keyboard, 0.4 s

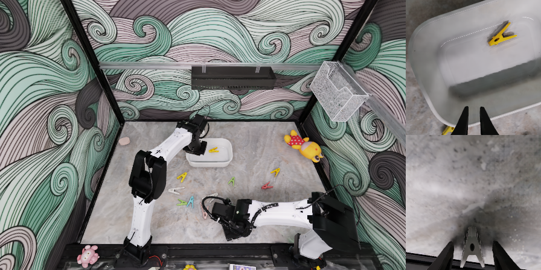R 135 859 201, 0 100 -1, 96 0 27, 46. L -20 770 546, 13 96 25, 95 -5 -30, 14. Camera 872, 1 76 65, 100 -1 0

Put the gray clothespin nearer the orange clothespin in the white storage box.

R> a2 r6 w1 j1 x26 L> a25 f4 s28 e6 j2 z12
